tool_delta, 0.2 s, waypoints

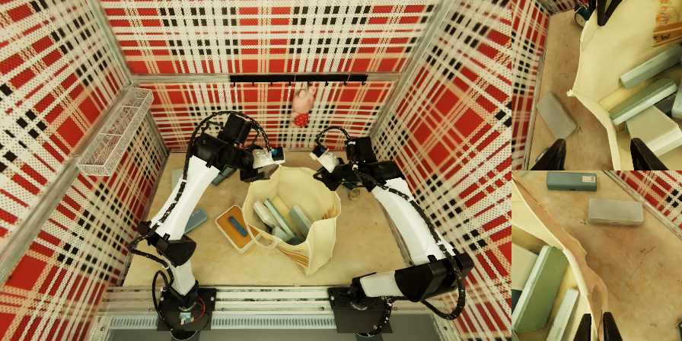R 221 593 464, -48 72 50, 66 -8 74, 9. L 29 523 434, 63 73 28, 5 33 -94, 51. Camera 886, 0 77 63, 100 1 0

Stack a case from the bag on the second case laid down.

R500500500500500500491 L503551501484491482499
